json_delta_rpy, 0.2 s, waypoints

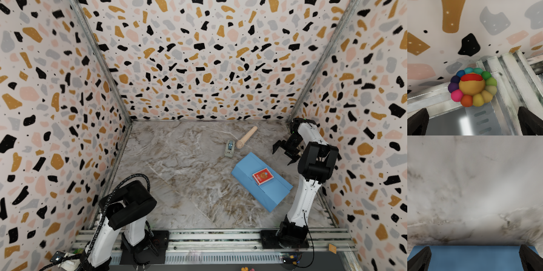R 387 -391 74, -13 16 -98, -76 -65 -1, 94. L -75 539 51, 22 73 -65, 96 -29 0, 94. Camera -123 59 882, 64 -1 -77, -1 -100 1

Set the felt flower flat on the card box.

{"right": {"position": {"x": 0.1, "y": 0.1, "z": 0.1}, "grip": 1.00}, "left": {"position": {"x": -0.4, "y": 4.4, "z": 0.0}, "rotation": {"roll": 0.9, "pitch": 0.4, "yaw": 0.5}}}
